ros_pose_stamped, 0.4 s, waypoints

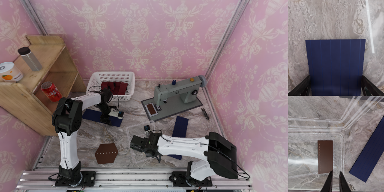R 147 -115 89, 42 -14 -90, 25 -93 26, 13. L 363 170 15, -7 -23 -97, -97 26 1, 83. Camera -128 -55 867, 63 0 -77, 0 -100 0
right_pose: {position: {x: 0.1475, y: -0.1151, z: 0.0892}, orientation: {x: 0.962, y: 0.152, z: 0.200, w: 0.104}}
right_gripper: {position: 0.0127}
left_pose: {position: {x: 0.3633, y: 0.1696, z: 0.0146}, orientation: {x: 0.605, y: -0.787, z: 0.071, w: 0.098}}
left_gripper: {position: 0.0831}

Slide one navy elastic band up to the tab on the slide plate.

right_pose: {position: {x: 0.1475, y: -0.1153, z: 0.0891}, orientation: {x: 0.962, y: 0.152, z: 0.200, w: 0.105}}
right_gripper: {position: 0.0121}
left_pose: {position: {x: 0.3767, y: 0.1157, z: 0.0239}, orientation: {x: 0.678, y: -0.725, z: 0.074, w: 0.093}}
left_gripper: {position: 0.0762}
